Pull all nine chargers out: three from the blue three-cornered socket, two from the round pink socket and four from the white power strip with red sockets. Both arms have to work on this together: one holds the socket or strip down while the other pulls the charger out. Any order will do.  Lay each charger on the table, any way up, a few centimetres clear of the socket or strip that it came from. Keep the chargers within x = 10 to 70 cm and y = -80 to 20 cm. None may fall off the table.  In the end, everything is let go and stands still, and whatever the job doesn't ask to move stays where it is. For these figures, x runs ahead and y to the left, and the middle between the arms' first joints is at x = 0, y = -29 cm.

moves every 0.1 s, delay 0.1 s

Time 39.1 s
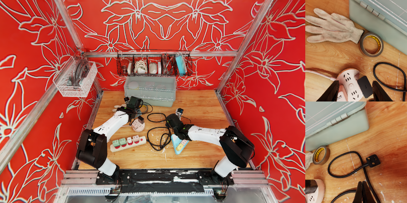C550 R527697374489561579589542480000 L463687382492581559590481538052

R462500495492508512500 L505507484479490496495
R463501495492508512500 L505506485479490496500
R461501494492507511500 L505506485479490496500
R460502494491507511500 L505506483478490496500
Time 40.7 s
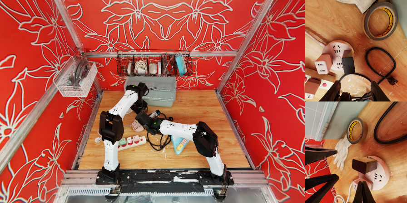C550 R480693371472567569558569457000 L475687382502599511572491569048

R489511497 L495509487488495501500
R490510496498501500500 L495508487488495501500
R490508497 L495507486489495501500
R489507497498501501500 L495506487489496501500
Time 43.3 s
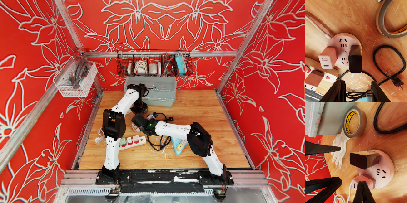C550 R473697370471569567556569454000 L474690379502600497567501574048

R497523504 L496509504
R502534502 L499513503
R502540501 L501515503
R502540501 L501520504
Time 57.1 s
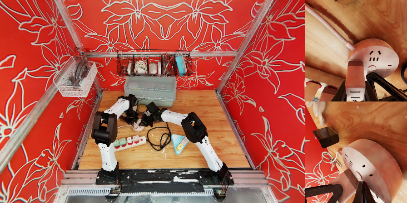C550 R469713371425566494565573479000 L462705368511599491567499574026

R525555484488503482500 L502459504
R521547487490503485500 L501455503
R518542489491503487500 L502454502501500499490
R512529492493502491500 L500468497
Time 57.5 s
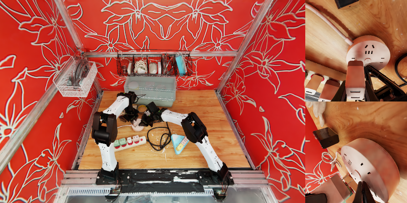C550 R469713371425566495566573479000 L462698370510599493567498574026

R509522494495501494500 L499483492497500501490
R506517496496501495500 L499491492497500501490
R504513496496501497500 L499491496
R503511496497500497500 L500491500
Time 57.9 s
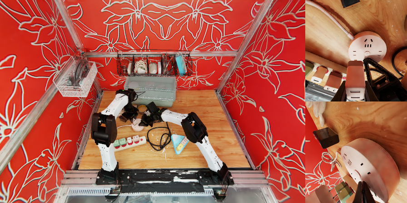C550 R469713371425566495566573479000 L462693368510599491567500574026

R503508497497500498500 L501491501
R502505498497500498500 L501492501500500500490
R501503498498500499500 L501493501
R500500498 L501493501
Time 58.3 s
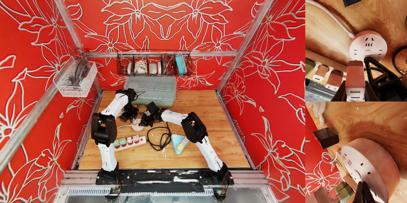C550 R469713371425566495566573479000 L462692368510599490567501574026

R500497499499500500500 L500495501
R499495500 L500497501
R499496500
R499496500
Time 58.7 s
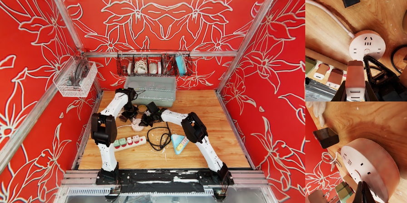C550 R469713371425566495566573479000 L462691368510599491567500574026

R500496500
R500496500
R499496500
R499496500
R500496500
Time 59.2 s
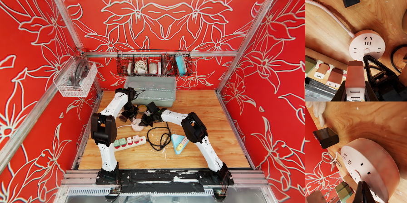C550 R469713371425566495566572479000 L462690368510599491567500574026

R499496501
R499496501
R498496501
R498496501
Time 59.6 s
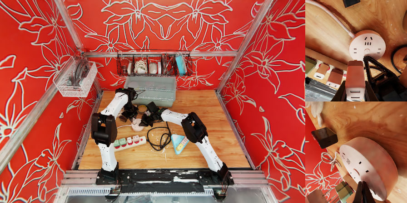C550 R470713371426567494566571478000 L462691368510599490567501574026

R498496502
R498496502
R498488502 L493504499504507500490
R497479501 L487509498508514501490
R499480499502501502500 L483513497512520501490
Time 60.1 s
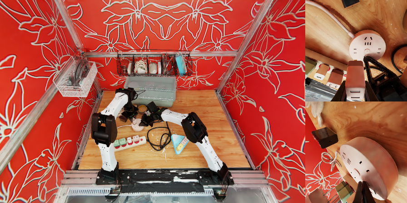C550 R470712371426567494566571477000 L462692368509599490569501572026

R501483496503503501500 L479508501517523500490
R504486491505507500500 L478503507521524500490
R504486488508511500500 L479503510522525500490
R502486487510513501500 L482504510522526501490
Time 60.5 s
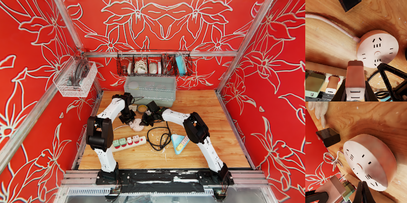C550 R471710371427568496566571476000 L457697364509599495581496558026

R499484489511514502500 L483505511521526501490
R498483494512515502500 L484504512522526501490
R499483497513516502500 L485503512522526501490
R500484497513516502500 L486502512522527501490
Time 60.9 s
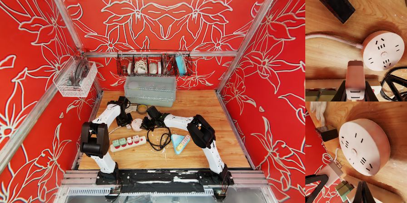C550 R473709364429570508566570473000 L452700363510599507592488536026

R501485496512517502500 L487501512522527500490
R501486497512517502500 L488500513523527500490
R501485497512517502500 L489500512523527500490
R502485497512517502500 L490499512523528500490
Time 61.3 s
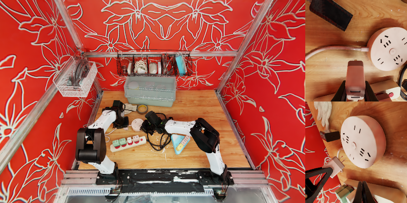C550 R473707359433570526563571470000 L446704362513597519599485508026

R503485497512517501500 L491499512523528499490
R504485498512518501500 L491499513523528499490
R505485498512518501500 L491499512523528499490
R506485497512518501500 L492499511524529499490
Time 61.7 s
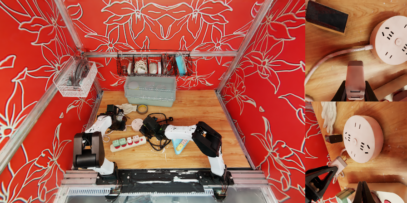C550 R473705356439568541561573469000 L442707361520594528597485483026

R507486497512518501500 L492498511524529500490
R507486496512518501500 L492498510525529500490
R508486496512519501500 L492497510525529500490
R509486495512519501500 L491499509524529500490
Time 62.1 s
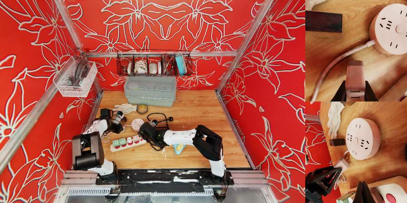C550 R473703353447565555558575467000 L438710361529589536590487458026

R510485495511519501500 L490501507523529500490
R511486495511519501500 L495505507519523500490
R512487494511519500500 L501509505514516500490
R512488493511519499500 L504510503509510500490
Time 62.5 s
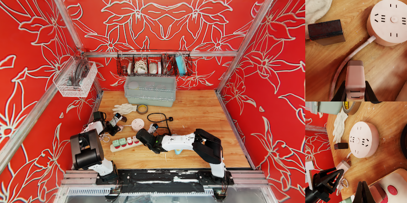C550 R473701349456559567553578466000 L433710362538582542578496438026

R512489493511519498500 L504511501505505500490
R510493494511518498500 L503509499503503500526
R511499494510518498500 L502508497501501500526
R512509495507514496500 L502495496501501500518
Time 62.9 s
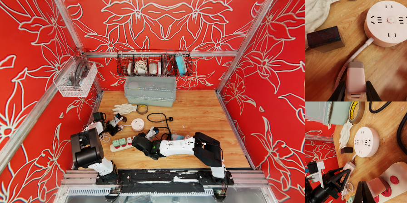C550 R474696346465552578547582466000 L434712363541580544575499433041

R513514495505510495500 L503478498
R512512499504507496500 L511467493503501500500
R509509501503505497500 L518458490504501501500
R508509501503504496500 L520464488504500500500
